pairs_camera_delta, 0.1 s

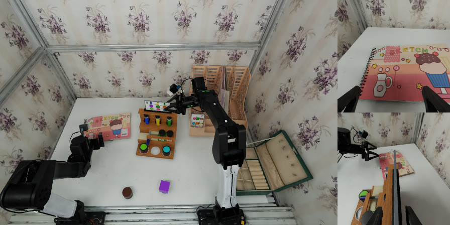R -7 -31 860, -91 17 37, 13 -74 66, 30. L -413 121 921, -20 -47 86, 98 -11 17, 89. Camera 873, 0 -65 -76

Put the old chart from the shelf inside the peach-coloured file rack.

R: position x=+0 y=-6 z=+1 rotation rx=+1.5 ry=-0.4 rz=+0.5 grip=-30
